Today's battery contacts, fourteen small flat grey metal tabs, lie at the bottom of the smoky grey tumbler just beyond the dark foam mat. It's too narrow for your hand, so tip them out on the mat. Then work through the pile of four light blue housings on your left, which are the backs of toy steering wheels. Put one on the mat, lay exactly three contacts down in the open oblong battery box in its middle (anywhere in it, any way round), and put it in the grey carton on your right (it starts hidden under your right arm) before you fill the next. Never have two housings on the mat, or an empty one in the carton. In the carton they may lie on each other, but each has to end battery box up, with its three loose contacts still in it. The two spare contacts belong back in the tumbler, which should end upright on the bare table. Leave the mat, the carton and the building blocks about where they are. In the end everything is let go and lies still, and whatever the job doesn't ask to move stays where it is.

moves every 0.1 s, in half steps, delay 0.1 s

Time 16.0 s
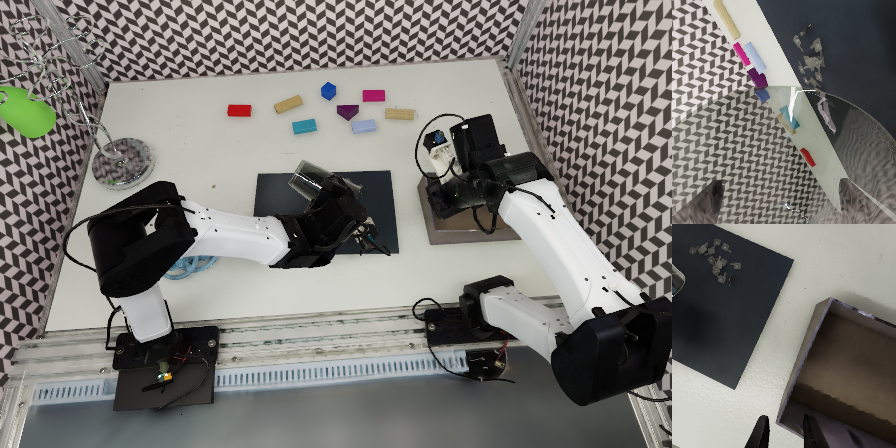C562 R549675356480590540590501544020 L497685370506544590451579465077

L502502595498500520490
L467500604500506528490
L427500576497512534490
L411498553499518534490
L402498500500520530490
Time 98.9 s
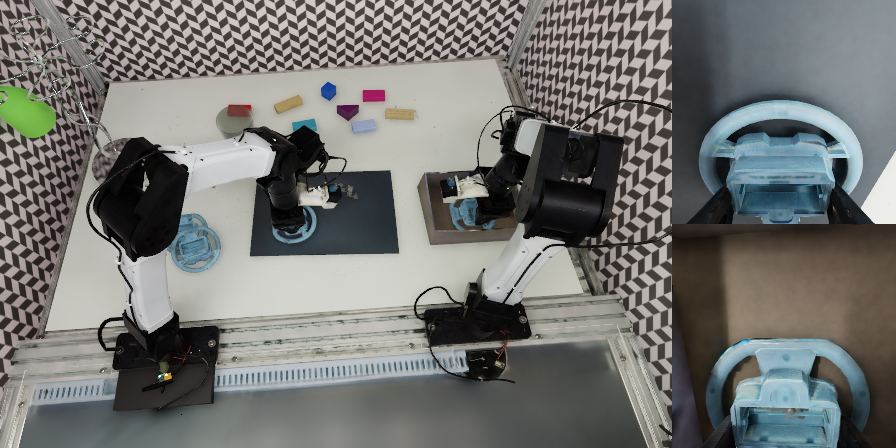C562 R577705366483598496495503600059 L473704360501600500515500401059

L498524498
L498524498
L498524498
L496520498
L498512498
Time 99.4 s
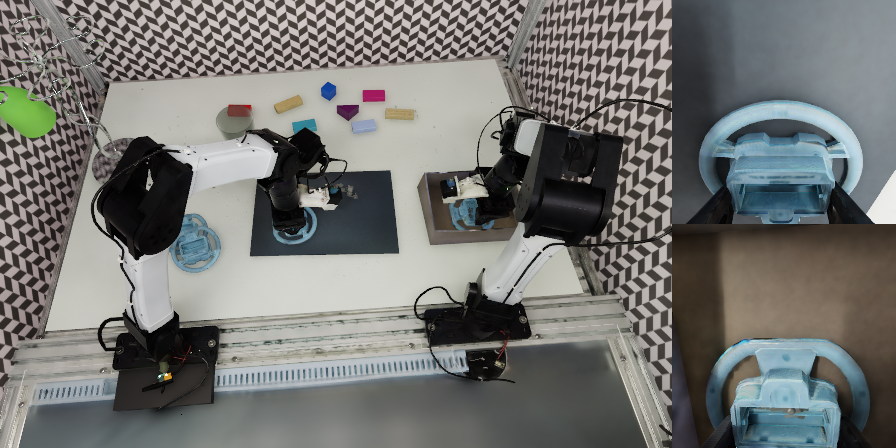C562 R577705366483599496494503600059 L473705360500600499515499401059

L498510498
L498510498
L496510498
L496510496
L498508496
L498508496
L496508496
L496508496
L496508496
L496508496
R500500498500500500514 L496508496498500502525
R500500498500500500514 L496506496498500502525
R500496500500500500510 L498500498500498500516
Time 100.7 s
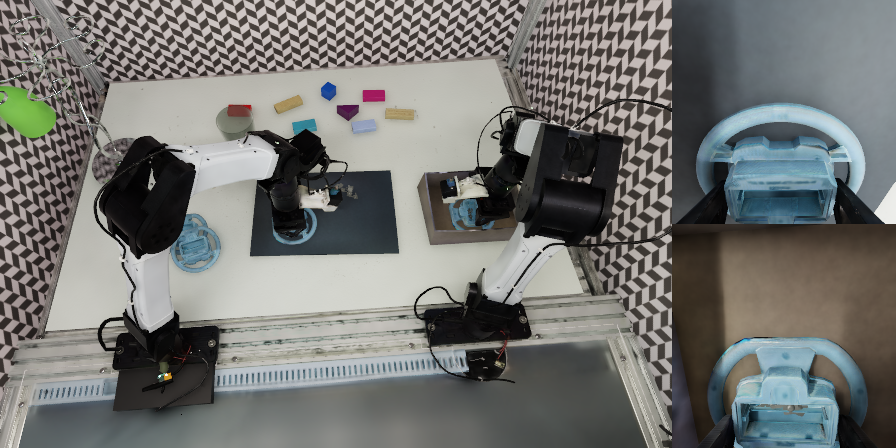C562 R577705366483599496494503600067 L473707360500600499514499401074

R498492500 L500494500
R498474504 L500484500
R500454506 L500476502
R499404508 L500450502
R499362508 L500424502
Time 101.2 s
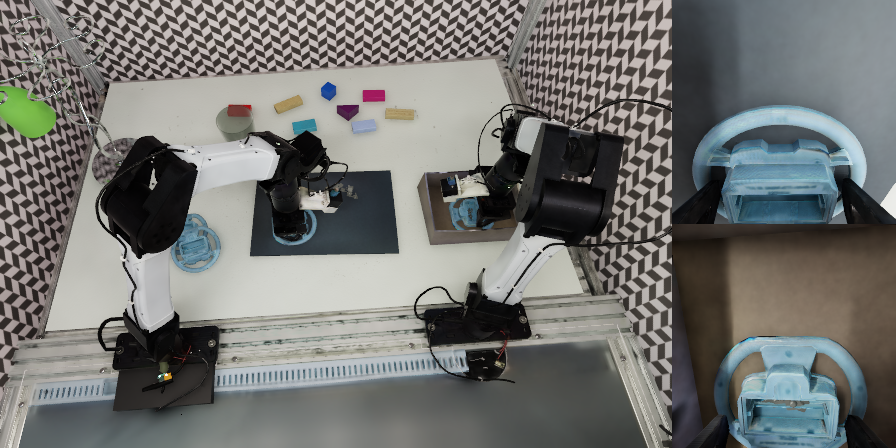C562 R577703366483598495494504600072 L473707360499600498514498401081

R456358496502516494500 L498410500
R409376478499530490500 L498400502504496498500
R364424465491550487500 L468400495506472497500
R354458468487568485500 L437402487508450495500
R362492497489592483500 L408406476508428495500
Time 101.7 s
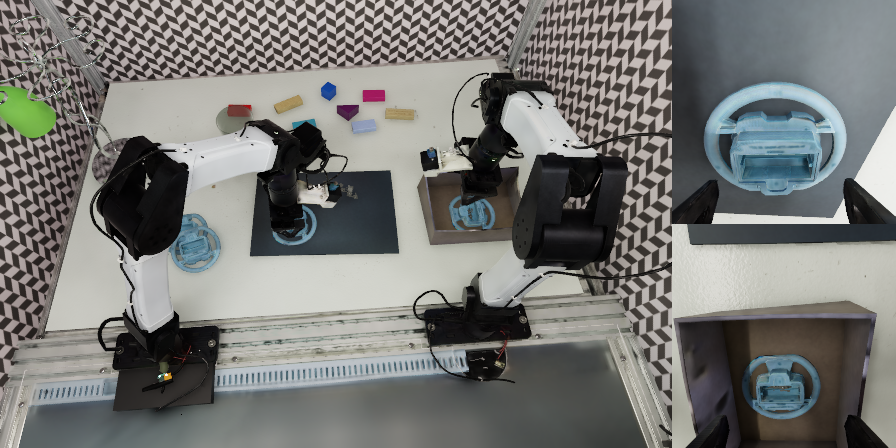C562 R561682367487599498501502600072 L471699359497600496518496402083

R370514523495610484500 L390416471506414497500
R372532546499620484500 L390426469504410496500
R368542561503626484500 L392432467504408498500
R366540569507622487500 L393436465506406499500
R368534571511620489500 L393438463506406499500
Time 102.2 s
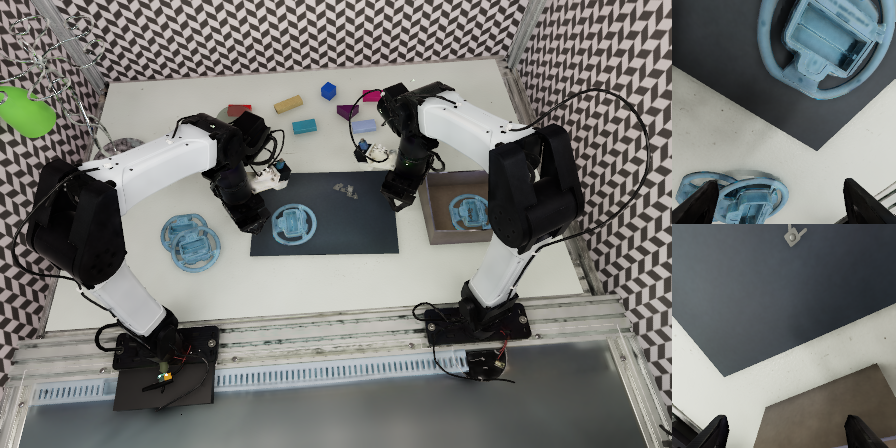C562 R532689367497600492552508585072 L450689354499600497563498423083

R386528565513604491500 L391444463506406499500
R405524554513592493500 L391448463506406499500
R440518541512566495500 L397454463504412498500
R465516533512546497500 L405456462504416498500
R486506527512528499500 L422460467504430500500
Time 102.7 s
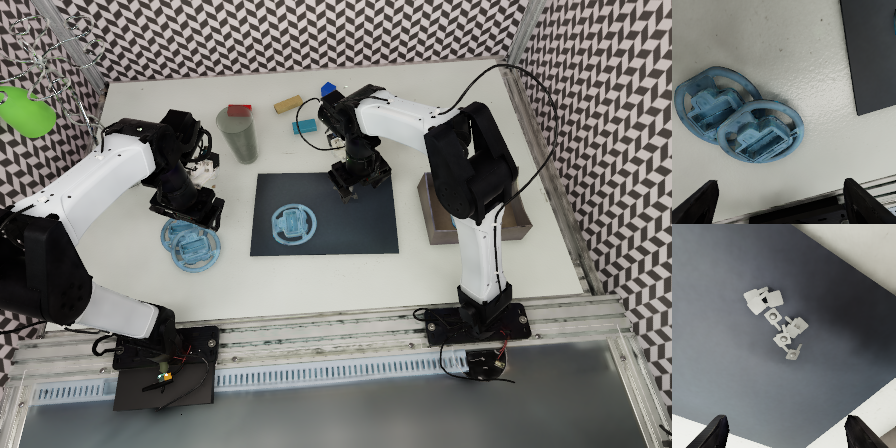C562 R512697373500600492588503547072 L425683348500600497597499476083

R490498527512516499500 L436464469504442500500
R492496525512510499500 L458470474504458500500
R492496525512506499500 L472472480506468499500
R492496525512504499500 L487474485506480499500
R492494525512502499500 L493476489508488499500
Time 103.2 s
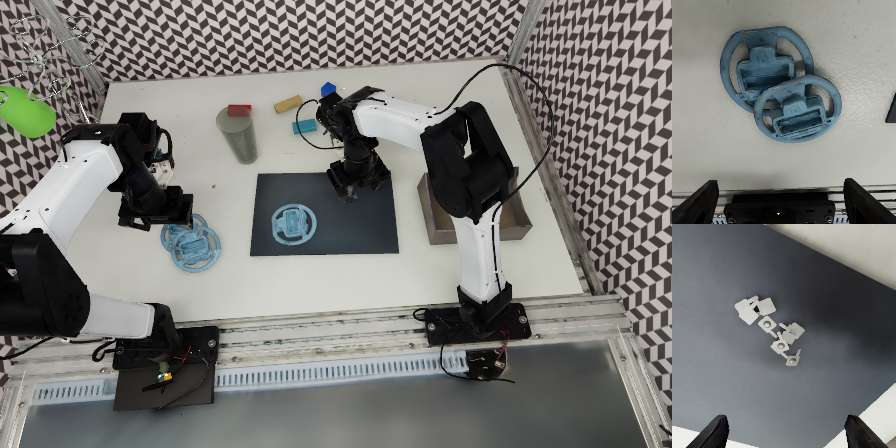C562 R512697373500600493591503541072 L417681345500600497600500501083

R492496521510502501500 L499476490508492499500
R495496514508500501500 L499476492508494499500
R498498506 L499476494508494499500
L499476494508494499500
L500480494506494500500
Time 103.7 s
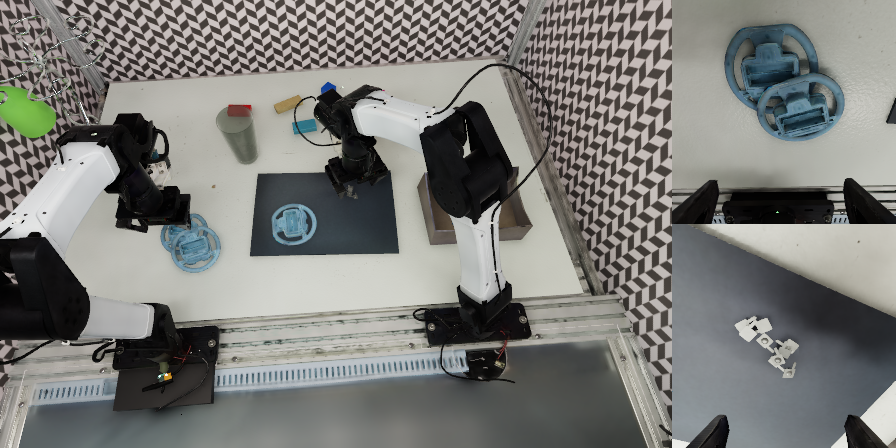C562 R511697376500600498592500540072 L416680344500600498600500503083

L502486496
L502492500
L502496504
L501496506
L501496508
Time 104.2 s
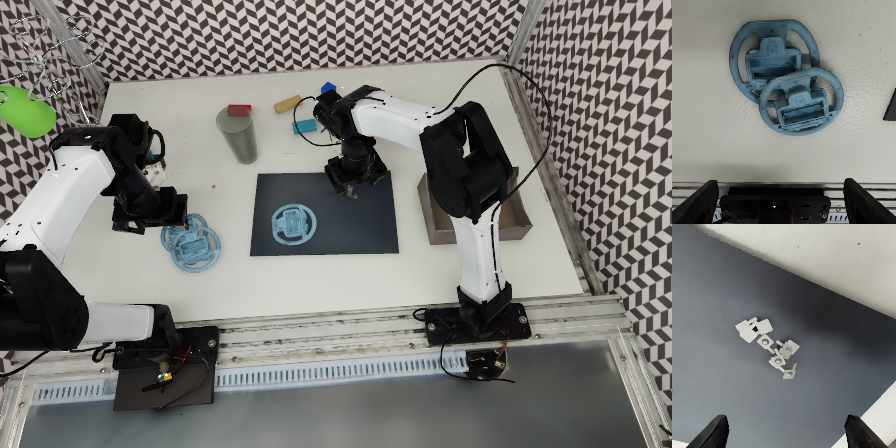C562 R511697376500600498592500540072 L416679342500600499600500506083

L500496506
L500498506
hold
hold
hold
R500506498498500500460 L506512500504496500500
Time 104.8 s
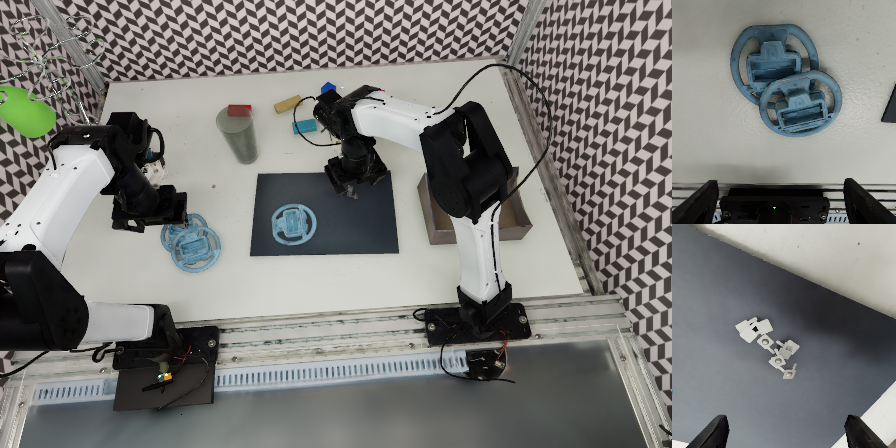C562 R511697376500600498592500540072 L416678343500600500600500506083

R500512498498500500460 L510522501510490501500
R500530498498500500474 L520550498520478504500
R502546498498500500495 L527572494528466504500
R502552498 L528574498530462506500
R500552500 L521564512534458507500
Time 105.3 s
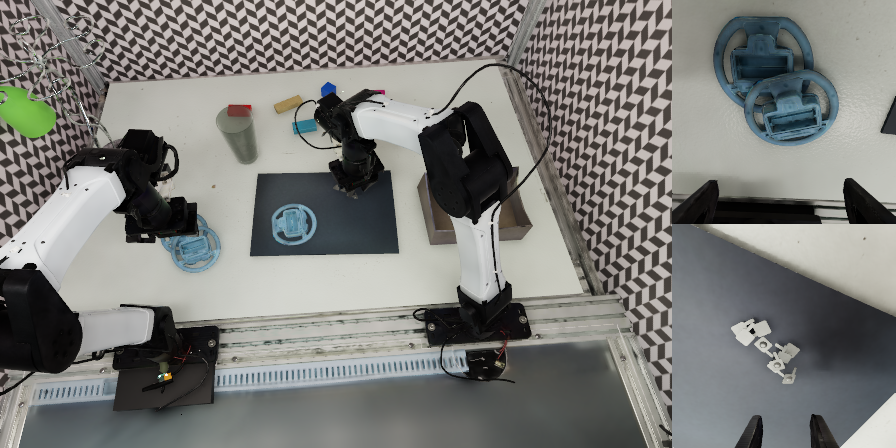C562 R511700376500600498592500540028 L420686340499600506599500513083

R498544504 L512544523530464504500
R498538502 L504532522526470504500
R498530502 L498516520518478503500
R500528500 L495510514512486503500
R500524498 L493508507508490503500
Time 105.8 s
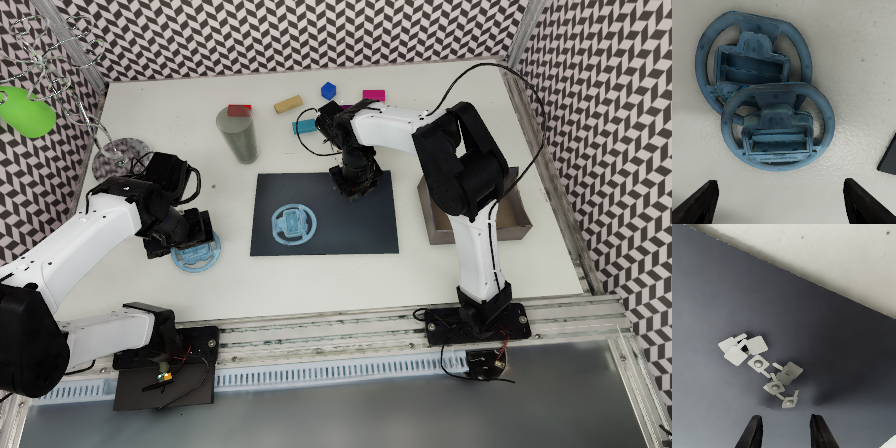C562 R511705376500600499592501540028 L424693342496598518596499529083

R502518498 L494508501506494502500
R502516496 L492508499504496504500
R502516496 L492510497
R502516496 L494508498
R502516496 L496504500
